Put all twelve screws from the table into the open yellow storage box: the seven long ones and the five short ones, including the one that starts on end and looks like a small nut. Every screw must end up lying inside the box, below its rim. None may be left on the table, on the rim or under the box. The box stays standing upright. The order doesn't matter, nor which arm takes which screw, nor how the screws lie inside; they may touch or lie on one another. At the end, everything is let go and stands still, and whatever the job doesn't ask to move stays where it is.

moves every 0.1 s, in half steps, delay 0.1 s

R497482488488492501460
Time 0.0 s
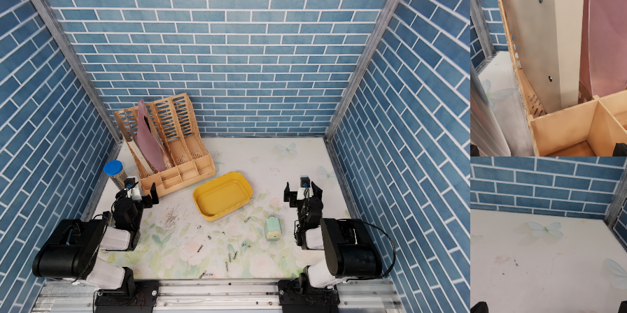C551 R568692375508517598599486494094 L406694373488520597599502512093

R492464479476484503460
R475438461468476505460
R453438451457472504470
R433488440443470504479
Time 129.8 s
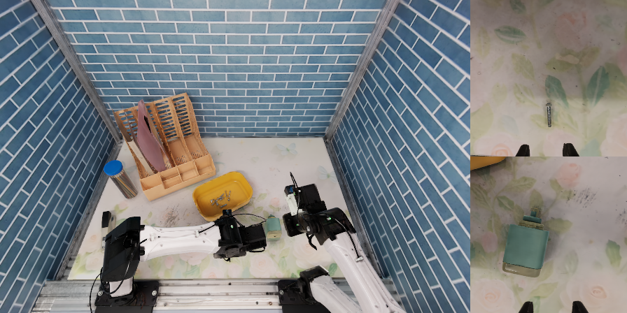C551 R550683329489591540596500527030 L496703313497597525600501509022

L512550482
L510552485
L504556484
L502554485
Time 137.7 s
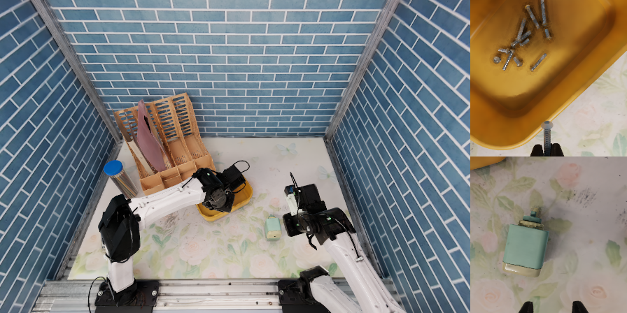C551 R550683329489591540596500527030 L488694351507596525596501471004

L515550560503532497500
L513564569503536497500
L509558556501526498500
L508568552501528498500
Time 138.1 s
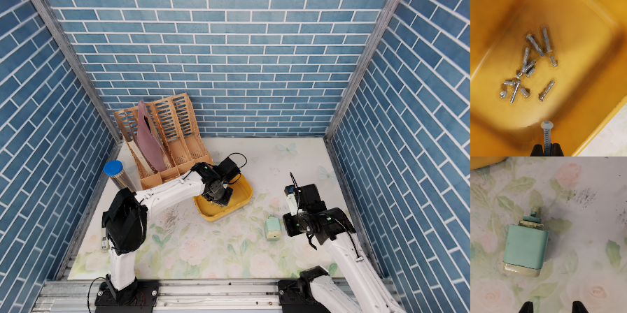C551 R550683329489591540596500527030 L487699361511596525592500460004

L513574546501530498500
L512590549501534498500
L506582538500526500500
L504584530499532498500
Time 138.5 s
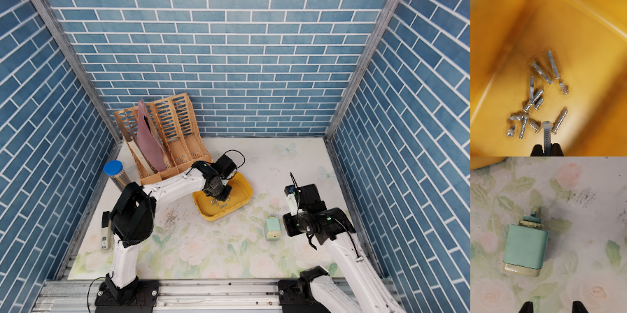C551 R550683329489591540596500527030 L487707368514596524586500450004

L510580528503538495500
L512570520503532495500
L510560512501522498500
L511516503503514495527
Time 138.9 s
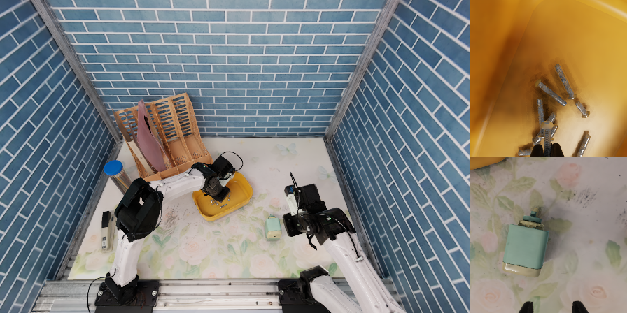C551 R550683329489591540596500527030 L486715372517596523579500439004

L512480499504508493527
L503446489504506493515
L497412482506504492500
L489390470509504489500
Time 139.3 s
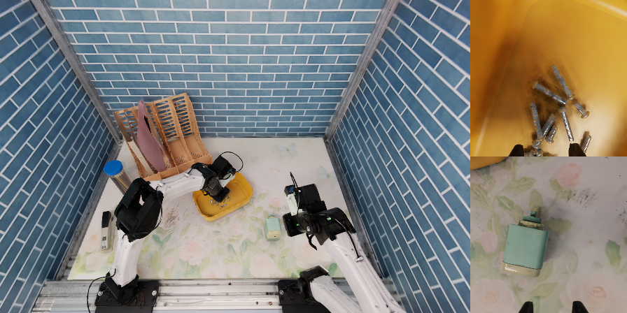C551 R550683329489591540596500527030 L486713372519595523577500436030

L482388459509502489500
L474404443507502490500
L463428429503502495500
L464454431501502496500
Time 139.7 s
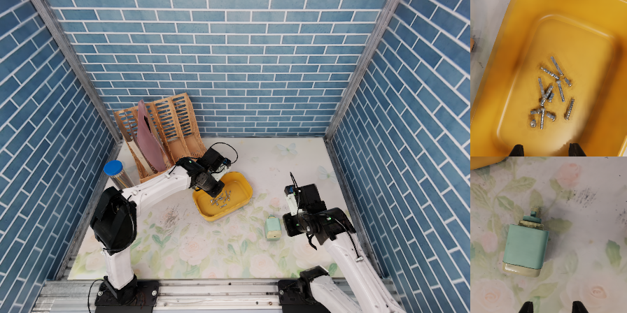C551 R550683329489591540596500527030 L482693367524592530577501436030

L470468438501502496500
L486488458
L499502475
L509512489
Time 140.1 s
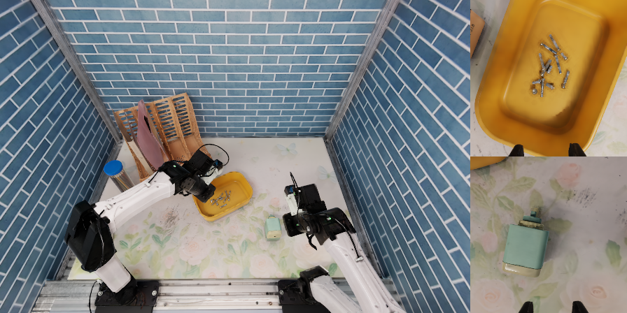C551 R550683329489591540596500527030 L476685360526591532577501436030

L510516491
L510516491
L510512493
L510504499
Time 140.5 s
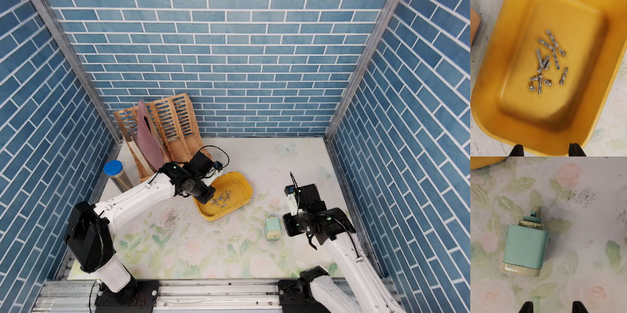C551 R550683329489591540596500527030 L476687358525592531576500435030

L507500502
L505500503
hold
hold
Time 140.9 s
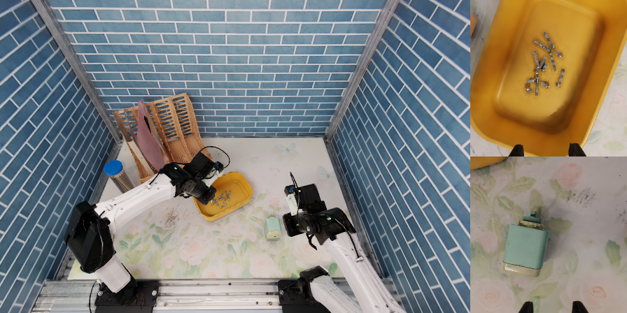C551 R550683329489591540596500527030 L477687358527591531576499435030

hold
hold
hold
hold
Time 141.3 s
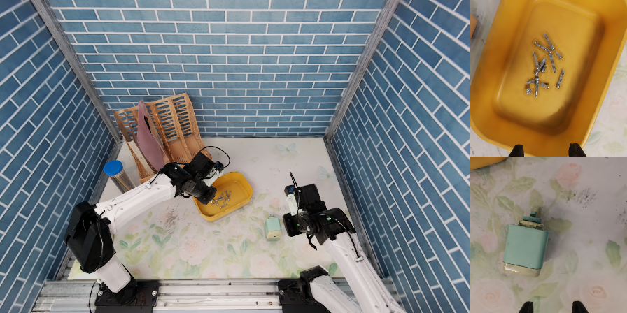C551 R550683329489591540596500527030 L478687358527591531576499435030

hold
hold
hold
hold
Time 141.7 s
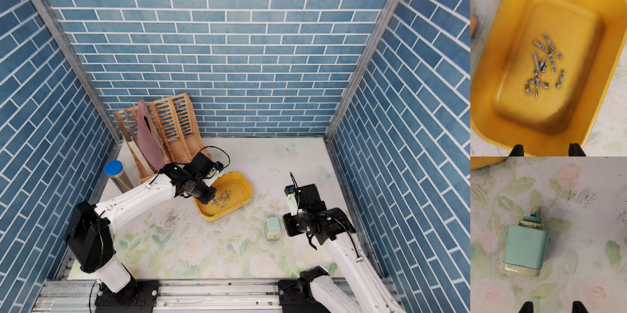C551 R550683329489591540596500527030 L478687358527591531576499435030

hold
hold
hold
hold
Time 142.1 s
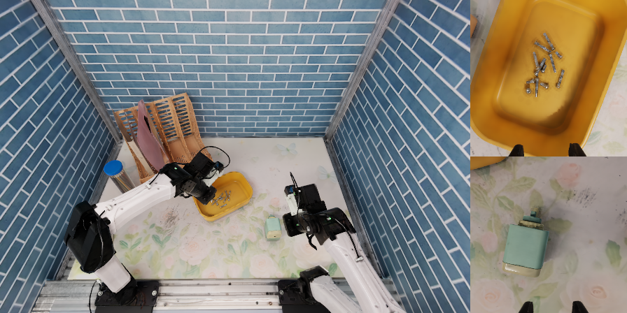C551 R550683329489591540596500527030 L478687358527591531576499435030

done
